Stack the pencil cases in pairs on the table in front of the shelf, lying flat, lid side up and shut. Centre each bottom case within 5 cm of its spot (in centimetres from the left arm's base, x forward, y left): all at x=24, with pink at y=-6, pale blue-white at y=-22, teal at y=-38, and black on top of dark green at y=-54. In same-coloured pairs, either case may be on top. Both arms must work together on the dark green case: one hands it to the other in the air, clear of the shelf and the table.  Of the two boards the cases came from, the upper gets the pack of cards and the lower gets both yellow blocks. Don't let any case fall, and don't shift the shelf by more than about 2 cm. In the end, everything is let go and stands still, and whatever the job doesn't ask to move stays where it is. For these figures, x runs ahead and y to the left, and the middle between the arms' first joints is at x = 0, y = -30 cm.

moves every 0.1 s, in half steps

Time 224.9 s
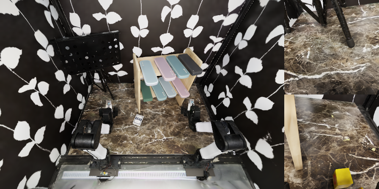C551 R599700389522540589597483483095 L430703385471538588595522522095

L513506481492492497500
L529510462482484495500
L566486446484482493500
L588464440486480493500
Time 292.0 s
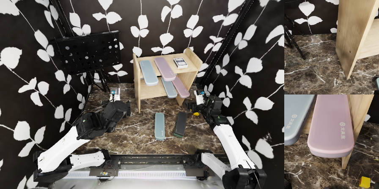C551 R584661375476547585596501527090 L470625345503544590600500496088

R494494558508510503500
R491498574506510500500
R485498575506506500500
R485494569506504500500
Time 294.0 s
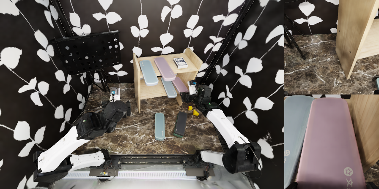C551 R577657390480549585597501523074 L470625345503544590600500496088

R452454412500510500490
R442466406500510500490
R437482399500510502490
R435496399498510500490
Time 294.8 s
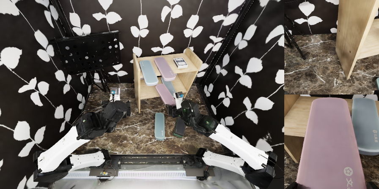C551 R544650358468544584594503534074 L470625345503544590600500496088

R430538411502506506490
R422546410504504506490
R419558422502506506490
R418568434500508504490
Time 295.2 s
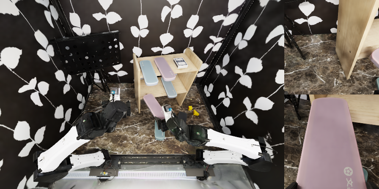C551 R526657341460544580590504543074 L470625345503544590600500496088

R419568450502510506490
R417568460501510508490
R413570476501512508490
R409572486501512508490
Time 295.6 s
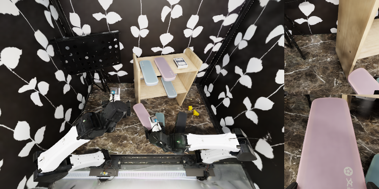C551 R510672333460547578590503544074 L470625345503544590600500496088

R402572499501514508490
R395564507503514512490
R391568517503514512490
R388576518505512508490
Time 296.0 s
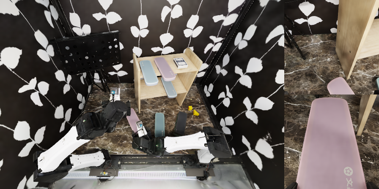C551 R491687333463549579591503541074 L470625345503544590600500496088

R388582522506510506490
R392586525506510504490
R402582527506508502490
R410580530508508501490
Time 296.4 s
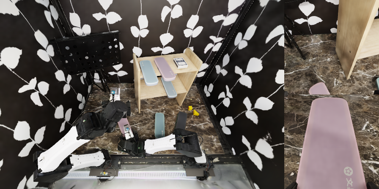C551 R471704334463549579591503540074 L470625345503544590600500496088

R436566528506508498490
R454556523506506496490
R485530521506506496490
R501512518506506496490
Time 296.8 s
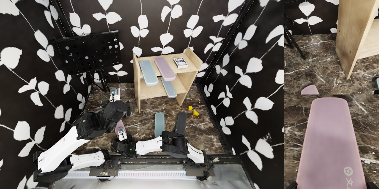C551 R462713335463548579591504540074 L470625345503544590600500496088

R511502517506508496490
R513502517506508496490
R513502517506506494490
R515506517506506494490
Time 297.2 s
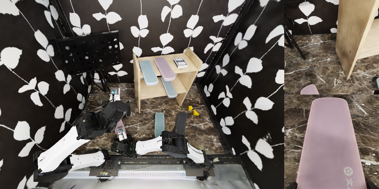C551 R462712336463547580592504540074 L470625345503544590600500496088

R515506515504506494490
R511508511502504494490
R510508505
R506506498
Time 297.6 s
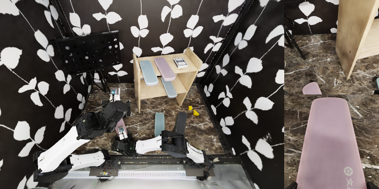C551 R463712338465546582593503538074 L470625345503544590600500496088

R504504498
R504504498
R502504498
hold
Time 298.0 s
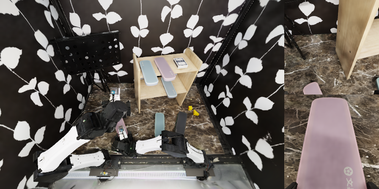C551 R464713338466547582593502538074 L470625345503544590600500496088

hold
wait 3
R498506500502502504490
R498512500504506506490
R498520500504506506490
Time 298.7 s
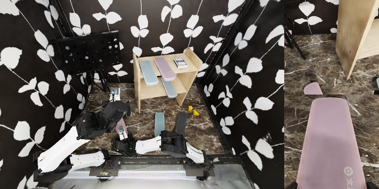C551 R464714338467547582593500537074 L470625345503544590600500496088

R498524502504506504490
R496514502502506506490
R496504502502504506490
R496502500500502506516
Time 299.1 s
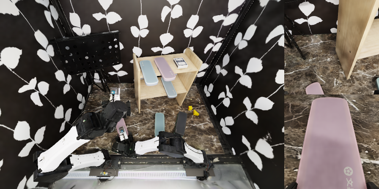C551 R464717339469546583594500535074 L470625345503544590600500496088

R496502500500502504516
R496502500500502504515
R496502500
R494500498
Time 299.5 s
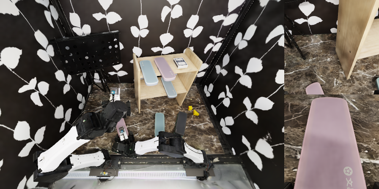C551 R464717339469546583594499535089 L470625345503544590600500496088

R494498498
R498474500498500500500
R506452500498498494500
R521420509498498496500
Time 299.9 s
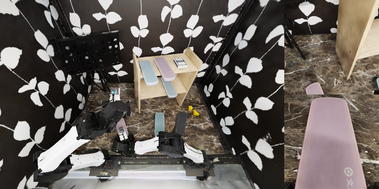C551 R465717339470547583594498535089 L470625345503544590600500496088

R533386518500498502500
R570370531499500508500
R605378545499502508500
R637406554498504502500
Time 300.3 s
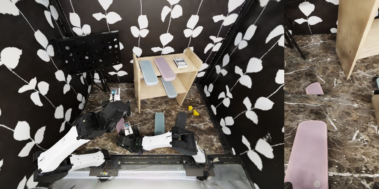C551 R477700344472545585595500532089 L470625345503544590600500496088

R643422552496502498500
R641428546494500498500
R639426542494498498500
R639426542494496498500
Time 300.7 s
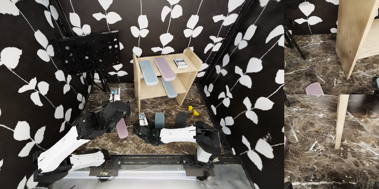C551 R502688353477546586597499526089 L470625345503544590600500496088

R642434540494496494500
R640440538493494491500
R638446534491492491500
R636448531491490491500
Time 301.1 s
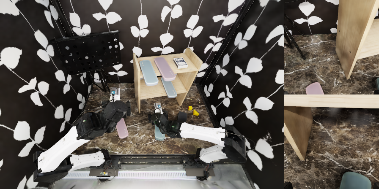C551 R527676363482547587598500520089 L470625345503544590600500496088

R634450529491490491500
R628452529492490493500
R620454526492490495500
R599462523496494498500
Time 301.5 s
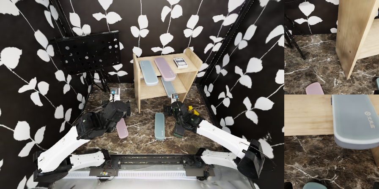C551 R552665372489547588599500513089 L470625345503544590600500496088

R577462517500498502500
R532470506502494504500
R502474498504490504500
R489478491504486504500
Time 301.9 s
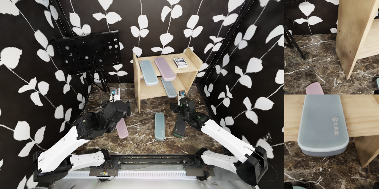C551 R560664375492548587600500509089 L470625345503544590600500496088

R489480491504488504500
R491478491504490504500
R491478491504490504500
R492480493504492504500
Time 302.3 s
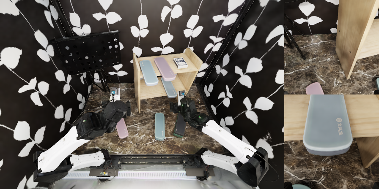C551 R559662374489548587599500513089 L470625345503544590600500496088

R494486498504494504500
R496494500
hold
hold
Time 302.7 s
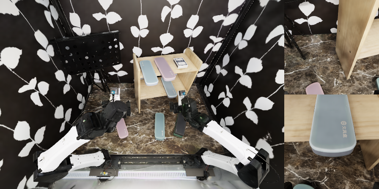C551 R558661373485547587599501516089 L470625345503544590600500496088

hold
hold
R492496528504498500500
R484494553508492503500
R483498573506492502500
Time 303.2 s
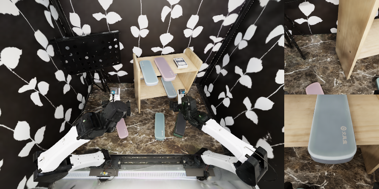C551 R558661377485546587599501516089 L470625345503544590600500496088

R483502577504494502500
R481500571
R481498567504498502500
R486500561
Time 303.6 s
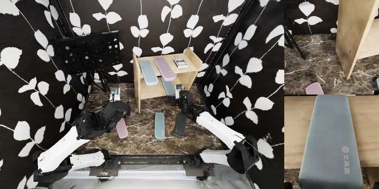C551 R556662389484546587599502517089 L470625345503544590600500496088

R488502557
R493506542500500500500
R496510528
R497508514498500498460
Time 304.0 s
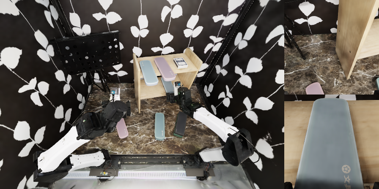C551 R556663394484546587599502517081 L470625345503544590600500496088

R497508510498500498460
R497506508500500500460
R500506506500500500460
R500506506500502500460
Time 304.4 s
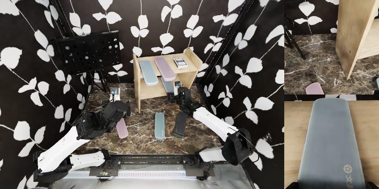C551 R556663395484546587599501517074 L470625345503544590600500496088

R507496486494506498490
R514486469490512495490
R505472428492516495490
R495464391494520498490
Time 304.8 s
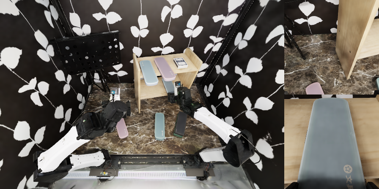C551 R555660390488548587599500514074 L470625345503544590600500496088

R480466360500518500490
R478476352502518500490
R482502350500518498490
R482520352500516496490
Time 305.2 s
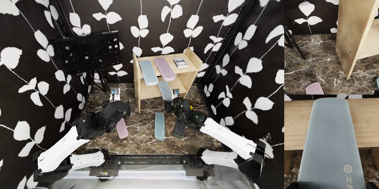C551 R544653366484545588599503517074 L470625345503544590600500496088

R478532358502512498490
R473536362508510503490
R460556379507510509490
R447574396505510510490
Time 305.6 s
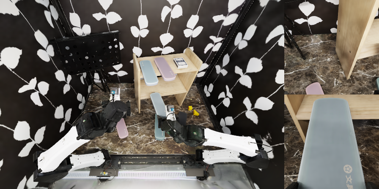C551 R531658341475544586597507524074 L470625345503544590600500496088

R437604429501514508490
R429626451500516506490
R432634473500520506490
R429632483504520506490
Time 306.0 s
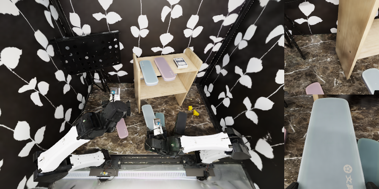C551 R516680332479549585598506521074 L470625345503544590600500496088

R434624491506520506490
R436616496508518507490
R436600498509516509490
R438592500511512509490
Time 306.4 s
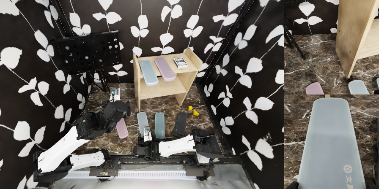C551 R505703331485551585599504515074 L470625345503544590600500496088

R456576501512510501490
R474562502511506493490
R490528503511506493490
R502504502512504495490
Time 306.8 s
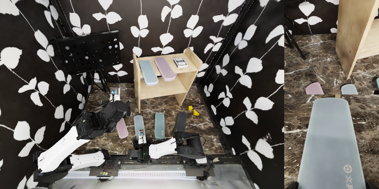C551 R498714331487551585599504513073 L470625345503544590600500496088

R512494503512504497490
R516494503512504495490
R518496503513504493490
R520496503511504491490
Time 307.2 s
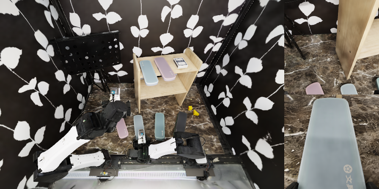C551 R498713331487550586599505512073 L470625345503544590600500496088

R520498501511502491490
R516500499507502492490
R512502501504500494490
R510506501
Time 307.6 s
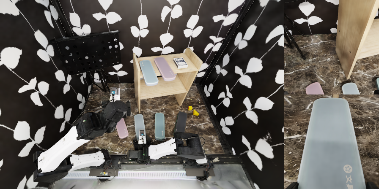C551 R499712331488547588599503512073 L470625345503544590600500496088

R508506501
R504506500
hold
hold
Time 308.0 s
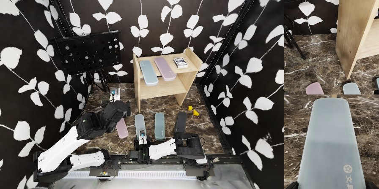C551 R500713331489546588599501512073 L470625345503544590600500496088

hold
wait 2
R496514500502502504490 L517486509506490498500
R494526500503504508490 L533472516514482497500
R498528498502504504490 L574454525520478499500
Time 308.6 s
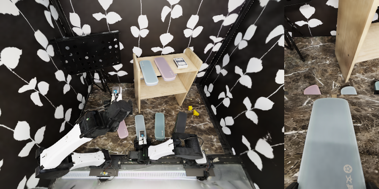C551 R500716331490546588599501511073 L474623347501542591600500499088

R500518498502502502490 L602446531524478500500
R498504498500500502517 L620440532526480502500
R498504498498500502517 L622440530528480504500
R500504498498500502515 L618438528528482504500
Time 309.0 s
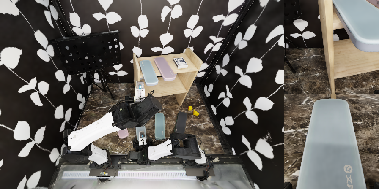C551 R500717332490545589599501511089 L499617353495532595600503504088

R500504496 L610434526526482502500
R504480498496498494500 L587452520520488501500
R506458498497496488500 L565470515512492501500
R504428506493490491500 L528486504508496503500
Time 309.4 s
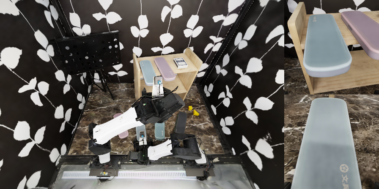C551 R502716331491546589599496511089 L515610356492524597600500509088

R497398512488486501500 L508486501506496502500
R520400529479478507500 L498494498504496504500
R553426546472472502500 L498496498
R594458559468468494493
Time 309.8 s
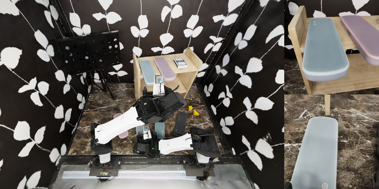C551 R510703337485552584598498519088 L515608356491523597600499510088

R600470561466464494493 L500502498502498506500
R602474557470460498493 L502504498
R598474555474456500500
R599480549482454503495
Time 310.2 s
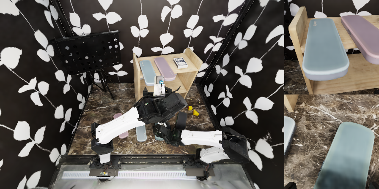C551 R534700350482564574596496526079 L515609356490522597599501510088

R595482545486452503500
R593482541494452506495
R589480540501452510500
R590476534509452511495
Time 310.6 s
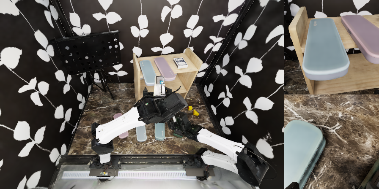C551 R560700359478569569595498532073 L515609356489522597599501510088

R588470534517452513500
R586462532525452514495
R588458534531452514500
R590464530537454511495
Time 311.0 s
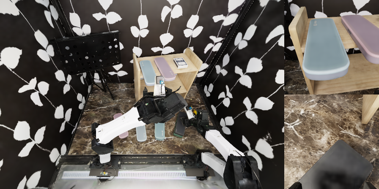C551 R585700365474566570594499535068 L515609356490522597599501510088

R592470528541454509500
R596478529546458507495
R604478533550462503500
R604490535550468501500
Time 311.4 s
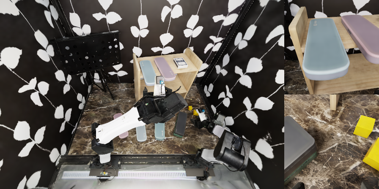C551 R607708366467561572592503539062 L515609356490522597599501510088

R604504533550474501500
R579514523538482505500
R559514516528490508500
R529486518526490506500
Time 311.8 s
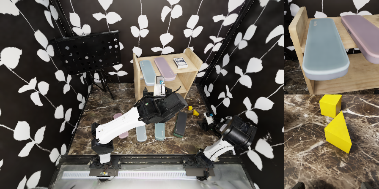C551 R622718367465555576592504540062 L515609356490522597599501510088

R511468521524490502500
R501460518524490502500
R499460516522490504500
R497462514520492503500
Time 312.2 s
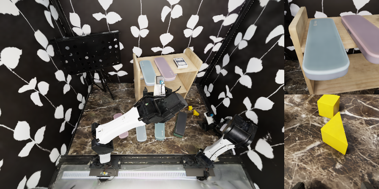C551 R623718368464553577591502541062 L515609356490522597599501510088

R497464514518492505500
R497468512516494505500
R497474508512494503500
R496482504508496503500
